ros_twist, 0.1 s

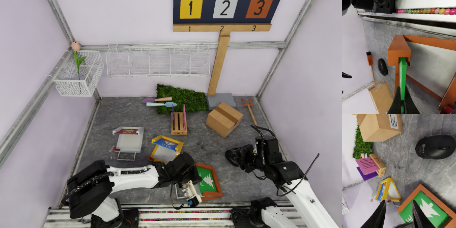R 225 -227 173, 60 32 -73, -64 -35 -68, 40. L 141 -65 97, 10 -72 -68, -9 68 -73, 3. Camera -117 64 877, 63 -1 -77, -1 -100 0

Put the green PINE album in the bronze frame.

right_twist: {linear: {x: 0.000, y: 0.000, z: 0.000}, angular: {x: 0.00, y: 0.00, z: 0.00}}
right_gripper: {position: 0.041}
left_twist: {linear: {x: 0.005, y: -0.026, z: -0.012}, angular: {x: 0.00, y: 0.02, z: -0.01}}
left_gripper: {position: 0.000}
